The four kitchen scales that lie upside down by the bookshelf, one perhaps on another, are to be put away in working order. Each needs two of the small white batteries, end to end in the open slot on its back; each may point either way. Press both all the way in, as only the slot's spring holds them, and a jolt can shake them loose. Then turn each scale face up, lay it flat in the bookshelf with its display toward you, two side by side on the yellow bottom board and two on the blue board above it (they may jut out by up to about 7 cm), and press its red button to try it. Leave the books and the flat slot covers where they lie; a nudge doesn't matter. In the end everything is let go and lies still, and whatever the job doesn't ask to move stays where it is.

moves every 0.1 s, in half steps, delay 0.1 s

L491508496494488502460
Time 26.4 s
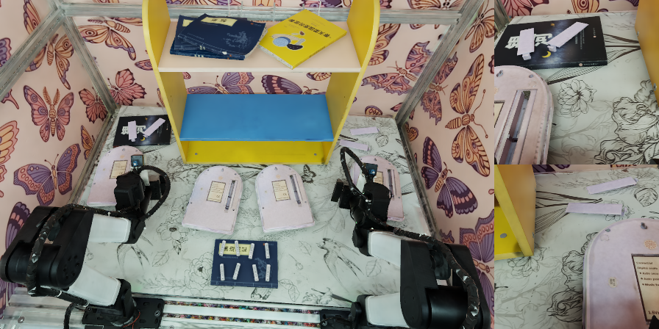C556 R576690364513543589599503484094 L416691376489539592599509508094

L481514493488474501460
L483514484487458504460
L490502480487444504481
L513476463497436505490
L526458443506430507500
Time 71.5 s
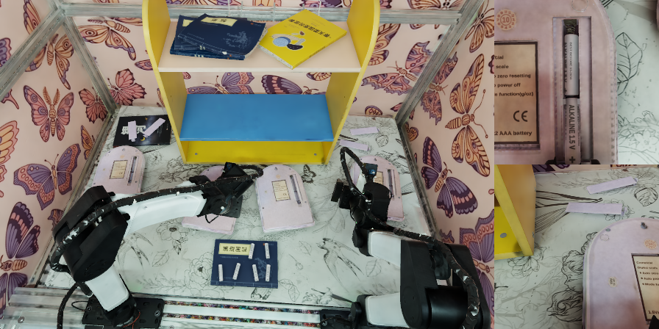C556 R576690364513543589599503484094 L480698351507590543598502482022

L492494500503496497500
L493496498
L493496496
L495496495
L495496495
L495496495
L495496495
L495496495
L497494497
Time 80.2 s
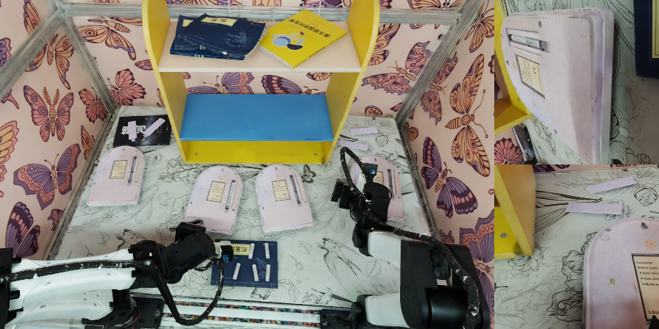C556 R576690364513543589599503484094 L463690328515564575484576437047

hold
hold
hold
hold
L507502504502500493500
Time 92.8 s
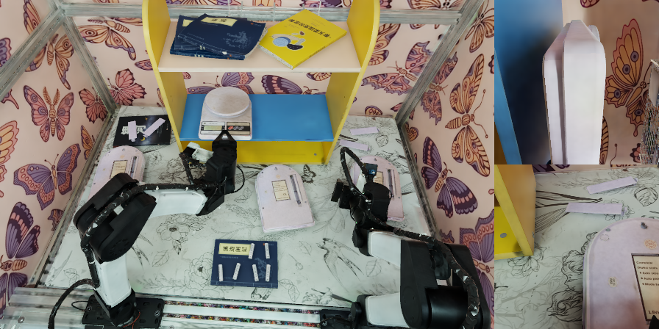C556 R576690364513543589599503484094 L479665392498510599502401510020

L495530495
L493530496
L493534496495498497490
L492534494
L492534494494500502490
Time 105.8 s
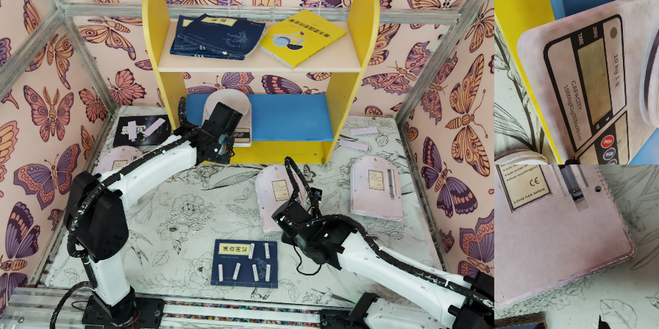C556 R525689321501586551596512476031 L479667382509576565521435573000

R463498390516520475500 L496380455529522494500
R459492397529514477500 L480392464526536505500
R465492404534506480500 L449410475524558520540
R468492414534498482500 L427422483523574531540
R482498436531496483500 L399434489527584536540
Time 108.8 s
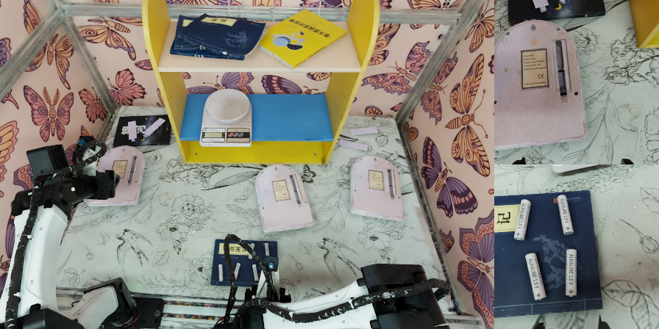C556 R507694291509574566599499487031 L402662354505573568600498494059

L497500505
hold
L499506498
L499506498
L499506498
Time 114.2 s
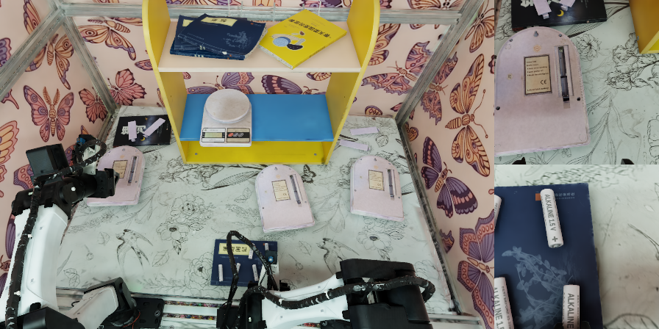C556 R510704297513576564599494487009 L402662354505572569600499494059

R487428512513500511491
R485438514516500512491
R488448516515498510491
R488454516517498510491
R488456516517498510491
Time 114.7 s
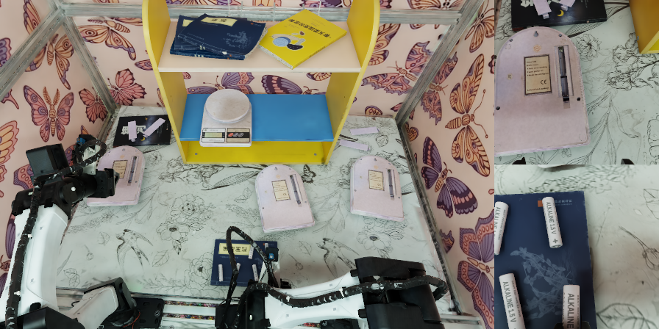C556 R510700296513577563599494487009 L402662354505572569600499494059

R486456516518498512491
R486456516518498512491
R486456516518498512491
R486460516517498510491
R490470517516500506491
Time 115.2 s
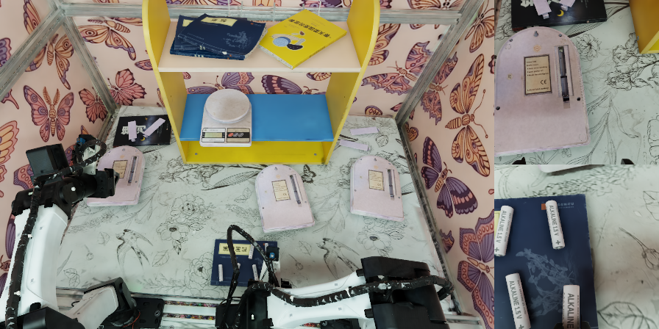C556 R509697296510577563599498487009 L402662354505572569600499494059

R496480516515500502491
R499486513513500501491
R498492509508498500491
R498496507
hold
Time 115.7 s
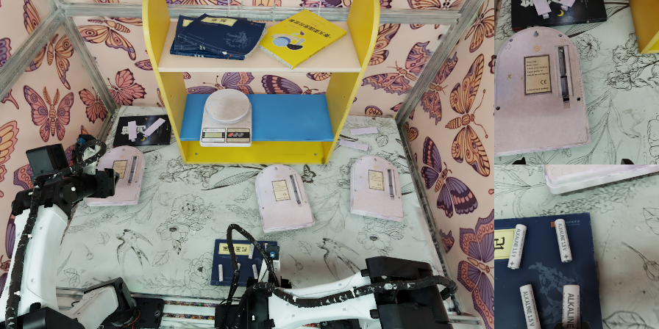C556 R508695298510572568599499487009 L402662354505572569600499494059

hold
hold
hold
R498494507498494499491
R496486516496486495491
R499474540495480489491
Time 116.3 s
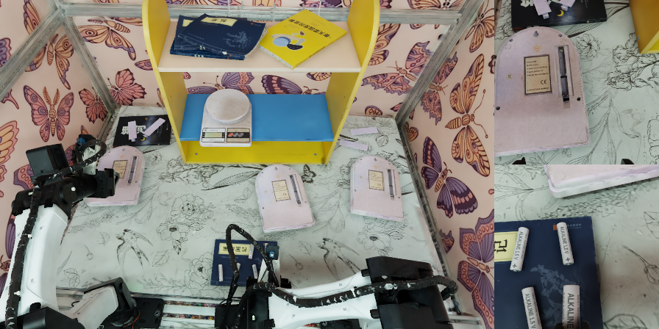C556 R508694298508572569599499490009 L402662354505572569600499494060

R503468563495478483491
R516468595494478477491
R524468614491476474491
R529478633486478479491
R529490639481480483491
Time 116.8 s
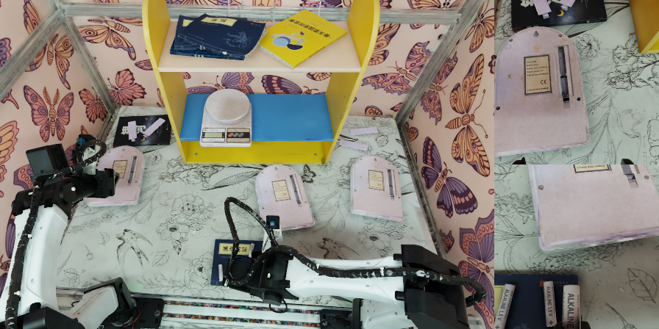C556 R516687318515573567599486494009 L402662354505572569600499494060

R520500644474474497491
R508502647474468509491
R502506649475460522491
R498508648480454531491
R494512628483454534491
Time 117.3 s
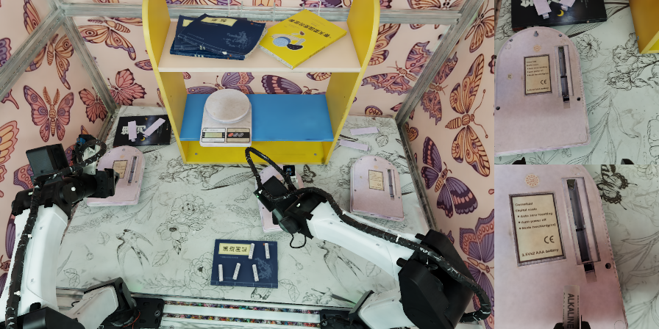C556 R530686348514582556599484498010 L402662354505572569600499494060

R494512612486454533491
R485518581485462529491
R481522559484472525491
R473518539485480519491
R473516524485486514491
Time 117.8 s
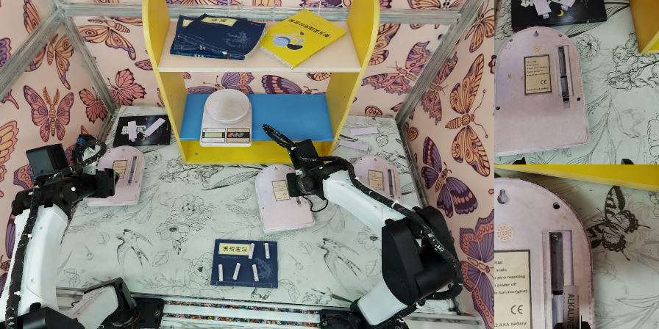C556 R535690363501589546599493511009 L402662354505572569600499494060

R473510516489490513491
R475508513491492513491
R478506510496494514491
R478504510497494513491
R480502510499494513491
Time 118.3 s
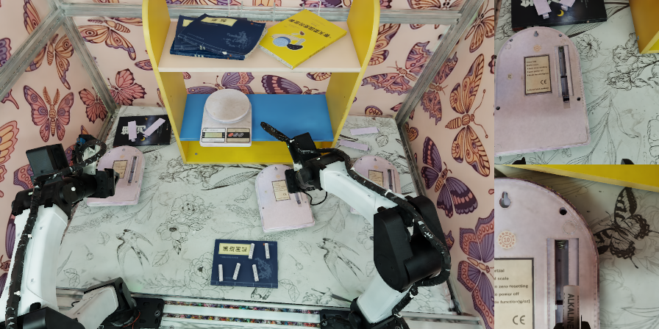C556 R534691364500591542599494513009 L402662354505572569600499494060

R480502510499494513491
R480502510499496513491
R480502512501496512491
R484500511501496510491
R488498510502498508491
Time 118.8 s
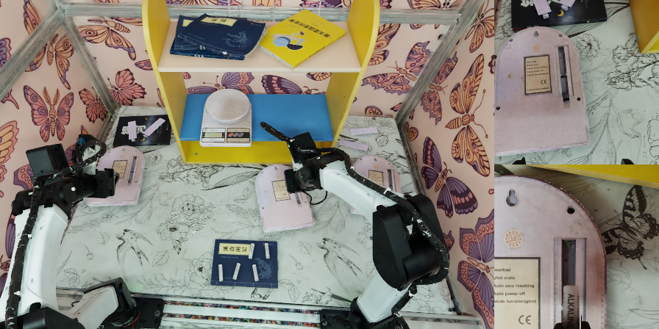C556 R533692364495591540599498515009 L402662354505572569600499494060

R494496508
R495496505
hold
hold
hold
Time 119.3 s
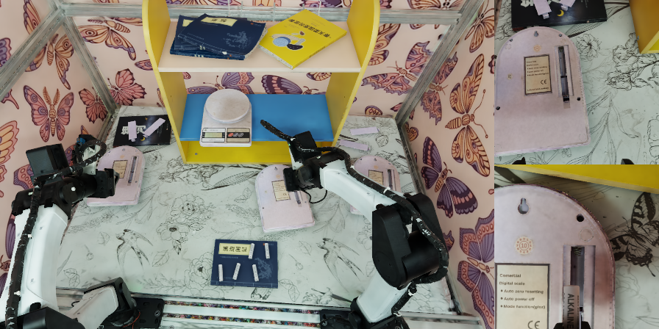C556 R532692365493591541599501515009 L402662354505572569600499494060

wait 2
R502502499
R501504502502500499491
R501510502
R501516502502502499491
R502528499
R502540493
R505548488
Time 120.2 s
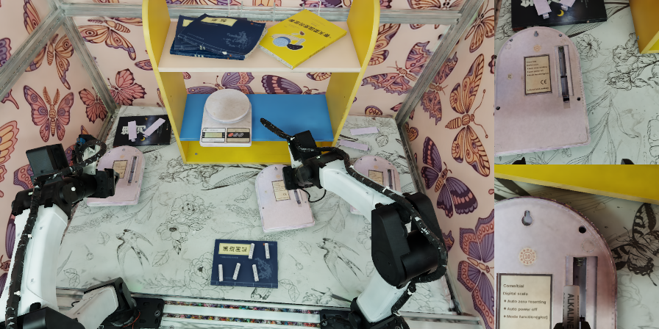C556 R531692367492590544599501515009 L402662354505572569600499494060

R508550483497504497491
R511542487
R514536490497504497491
R515526496497504497491
R514524498495502497491
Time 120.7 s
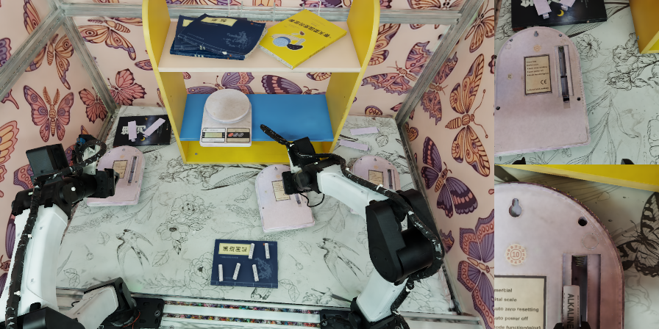C556 R531698367492590543599501515009 L402662354505572569600499494060

R515522500495504497491
R512520505
R507518504
R505510509
R504504507
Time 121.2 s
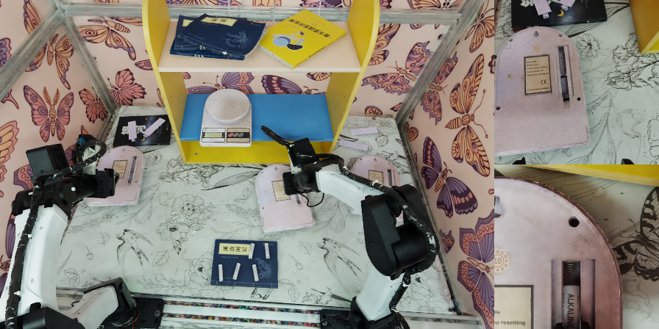C556 R532701368493591541599501514010 L402662354505572569600499494060

R505506503
R506506500499500498514
R506506498499500498509
R507502494497500497507
R506498492
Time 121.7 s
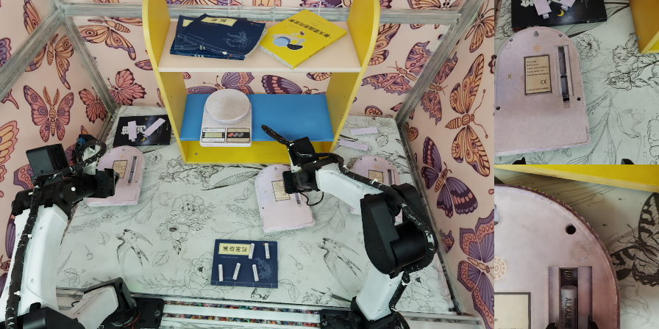C556 R532701368494591542599501514018 L402662354505572569600499494060

R507486490495502497500
R509474487495502495500
R508454477495510495500
R507442467496516495500
R500432440502526491500
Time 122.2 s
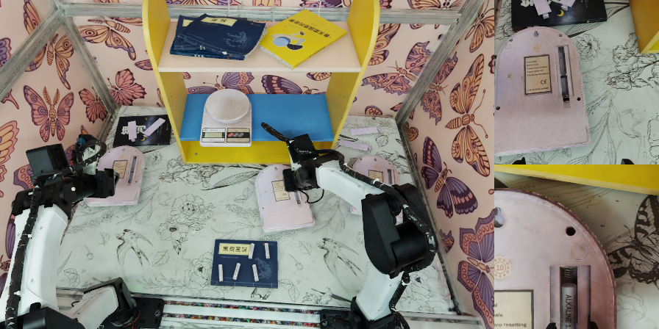C556 R533697368496592540599500511018 L402662354505572569600499494060

R488424418507534490500
R469432382517538487518
R470452355520544484518
R474484333524540483511
R476500334529536484500
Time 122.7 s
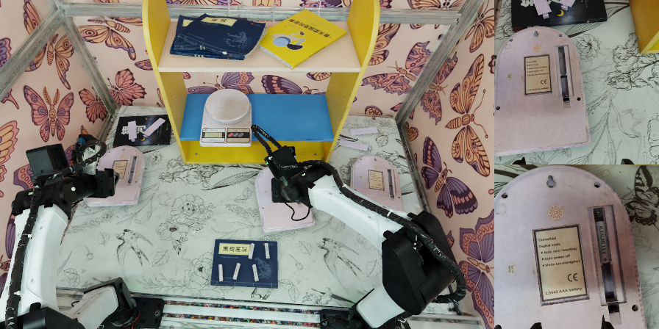C556 R520685347504587550600496498035 L402662354505572569600499494060

R482514339535526490500
R482518347541518497500
R488520362543506507500
R491520378543500513500
R498518411537496514500
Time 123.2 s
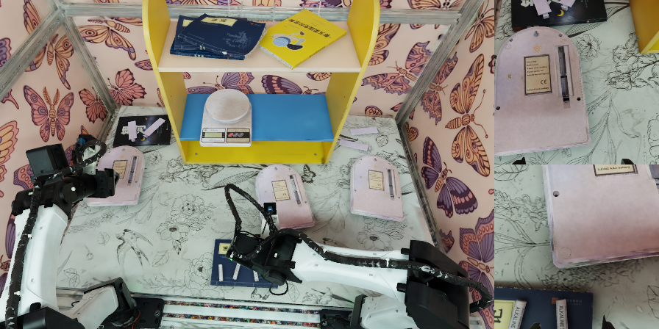C556 R509692313502577564600495502036 L402662354505572569600499494060

R499516438532494516500
R509512473524498510500
R515510494520500505500
R519504509515502500500
R526504511513502494500
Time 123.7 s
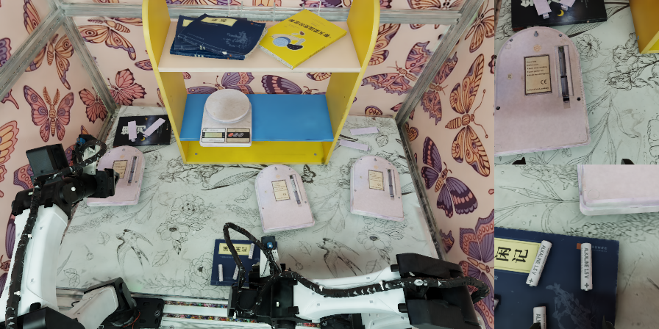C556 R506696304493571570600503508036 L402662354505572569600499494060

R528502511512502492500
R528500511512502492500
R528500511512502490500
R527498509512502490500
R529498508512502490500
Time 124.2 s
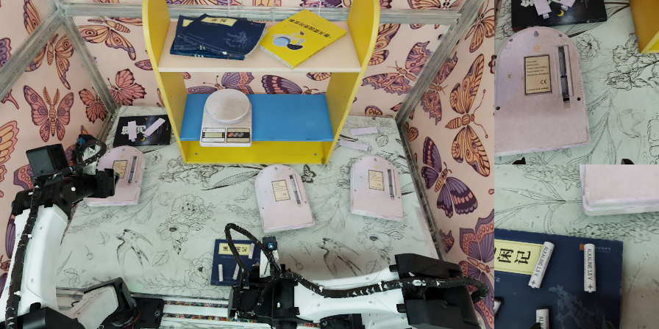C556 R506696304492571570600504508036 L402662354505572569600499494060

R529498508509502489500
R525498508508502492500
R518496505507502494500
R513496503
R506498500
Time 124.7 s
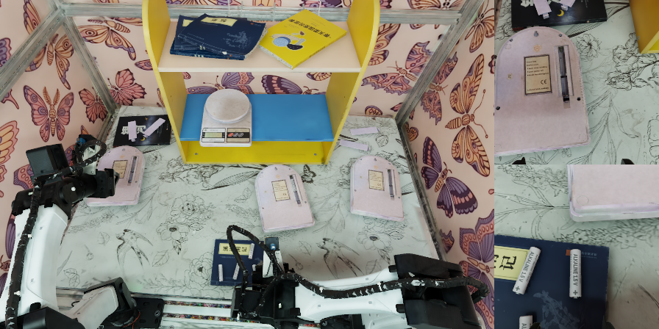C556 R509696305495567574600499507036 L402662354505572569600499494060

hold
hold
hold
hold
hold
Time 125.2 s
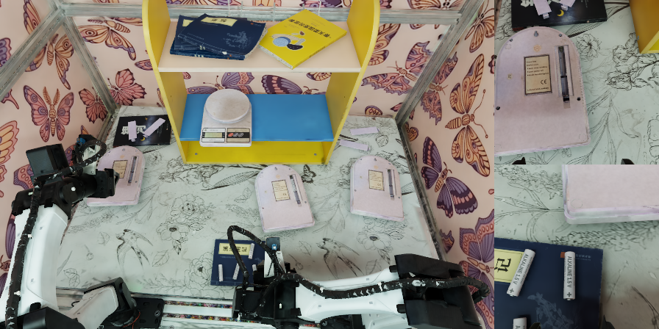C556 R510696305496567574600499506036 L402662354505572569600499494060

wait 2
R493502504501498502500
R488504510
R483510521503496503500
R481516530503496503500
R486526539505498503500
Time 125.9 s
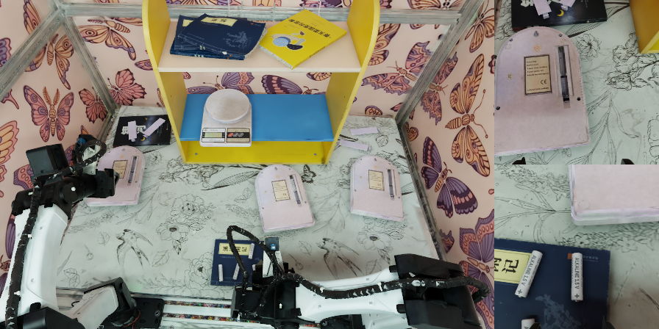C556 R508696307494566575600501507036 L402662354505572569600499494060

R485530544505498503500
R487534537504498501500
R488534532
R490532524502498501500
R493530519502500499500
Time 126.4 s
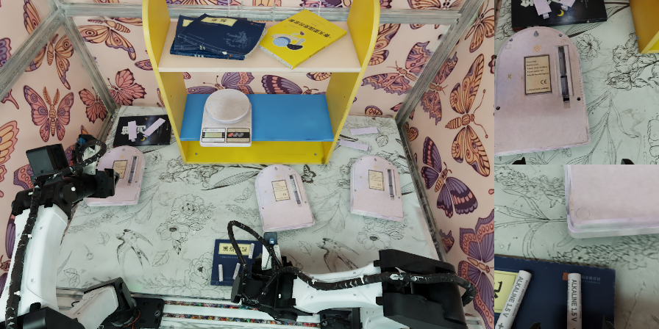C556 R509703312495565576600500507036 L402662354505572569600499494060

R495524512
R499518511499500498500
R501512510
R498508509
R498508507
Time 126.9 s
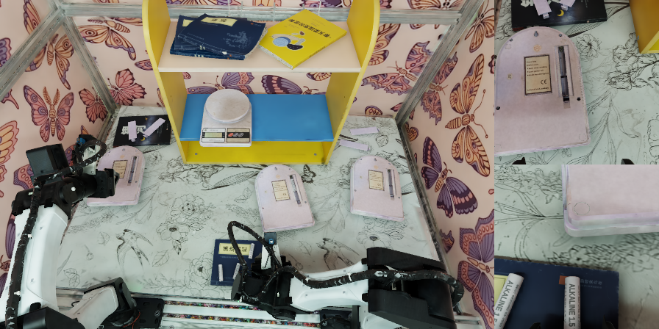C556 R509705313495565576600500506036 L402662354505572569600499494060

R498508507
R498508507
R498508507
R499506504
hold
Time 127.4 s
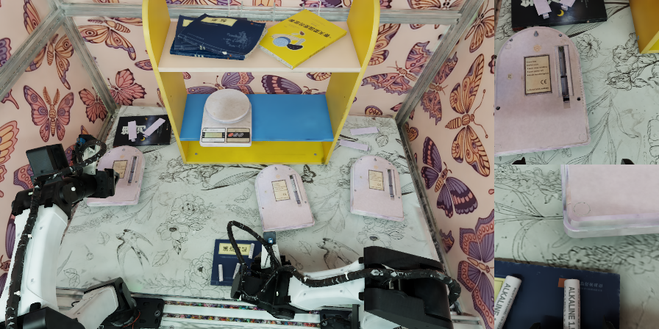C556 R509706314496565576600499506036 L402662354505572569600499494060

hold
hold
hold
hold
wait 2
R499502498498500501464
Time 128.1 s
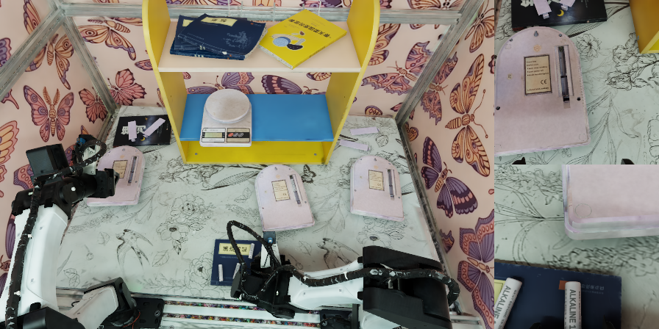C556 R508706314496565576600499506036 L402662354505572569600499494060

R499502498498500501464
R499500498498500501484
R499502498498500501492
R499500498498500501492
R499500498498500501492
hold
R499502498
R501500498
R505498496499500498492
R507490496499500496492
R510482493498500494492
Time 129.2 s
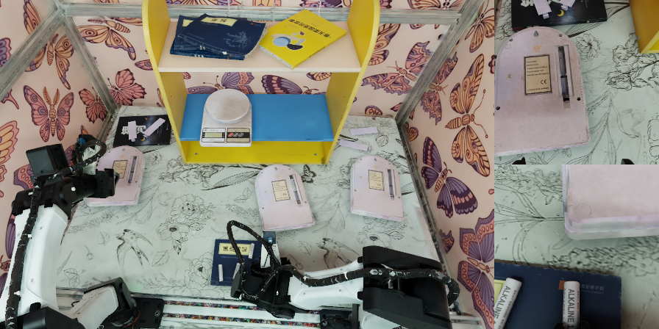C556 R509706314496565576600499506009 L402662354505572569600499494060

R512466490497498490492
R509450489497496490492
R506430500496492487492
R510420507495490481492
R521420531487488475491
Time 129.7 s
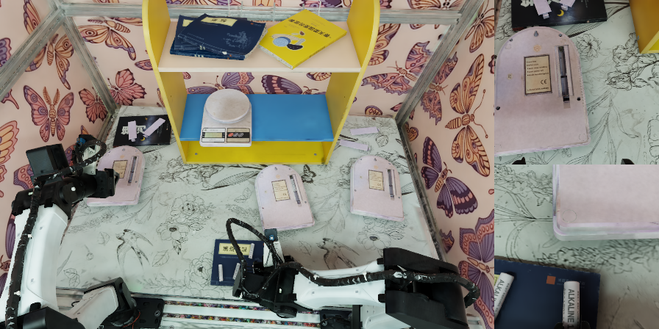C556 R511699313499568573599492509009 L402662354505572569600499494060

R535426550479490470491
R545442581470492475491
R545454595462490482491
R543470610459484495491
R537480616458480507491
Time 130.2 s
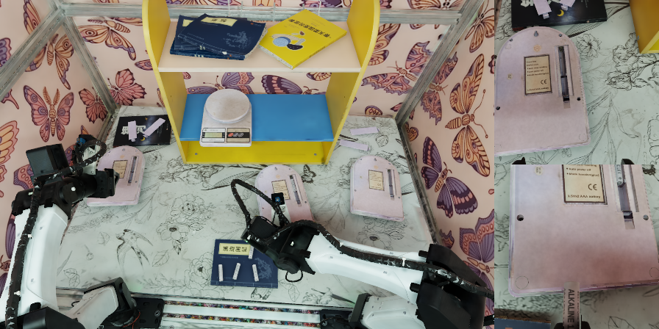C556 R522687331510580559599484505009 L402662354505572569600499494060

R533496609463474517491
R529504602469472523491
R519512582480476524491
R512514571490480524491
R498514551499486517491
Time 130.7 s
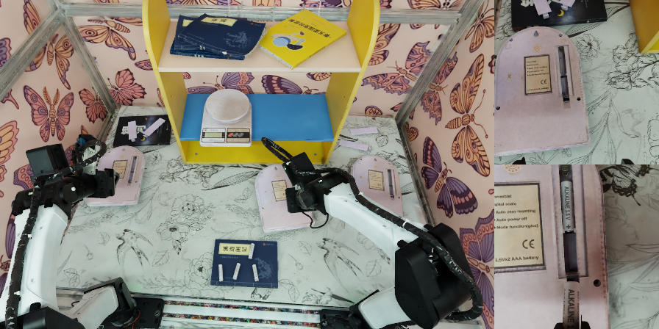C556 R536692349501592538600495509009 L402662354505572569600499494060

R488508539505490511491
R481498530508492508491
R484496525510494506491
R488494522509496504491
R491492519509496504491
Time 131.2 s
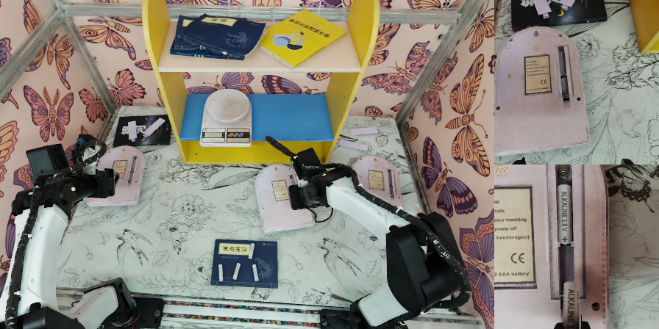C556 R535695351496593536599499512009 L402662354505572569600499494060

R492492517509496502491
R492492517507496502491
R492494517507496502491
R492494517507498502491
R494494514507498502491
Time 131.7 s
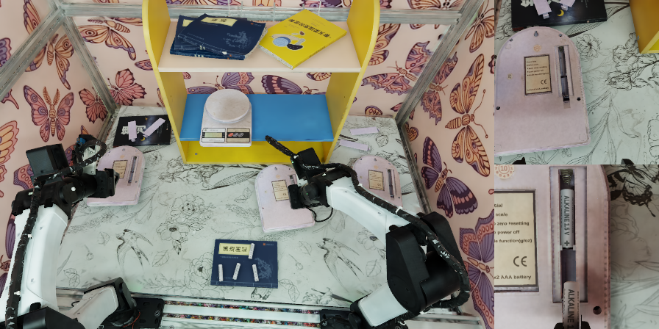C556 R535694352496593537599500513009 L402662354505572569600499494060

R495494512
R496494507
R497496505
R499498502
hold
